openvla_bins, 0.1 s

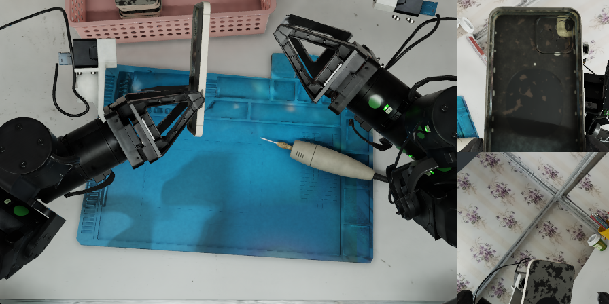R 65 -128 600, -80 -60 -7, 16 -31 94, 86. L -47 -59 648, 87 -48 12, 22 17 -96, 70. Camera 859, 0 -32 -95

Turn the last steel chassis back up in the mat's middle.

125 130 127 128 127 126 254 132 129 126 130 132 129 86
